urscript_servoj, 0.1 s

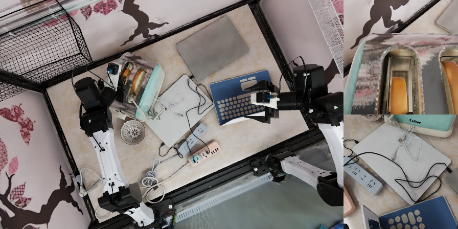R joints -5 81 84 -71 -46 -60, 303 -208 282, 32 69 -65, 90 -43 -2, 93. L joints -3 130 124 -40 32 27, 582 171 202, 55 -56 -62, -71 -71 1, 11. Camera 327 70 959, 7 -3 -100, -39 -92 0
servoj([-0.0856, 1.4165, 1.4720, -1.2446, -0.7967, -1.0422]) # right
rq_move(6) # right
servoj([-0.0596, 2.2685, 2.1577, -0.6919, 0.5551, 0.4765]) # left
rq_move(224) # left

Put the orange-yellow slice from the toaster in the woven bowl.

rq_move(8) # right
servoj([-0.0562, 2.2570, 2.1581, -0.6967, 0.5683, 0.4686]) # left
rq_move(255) # left
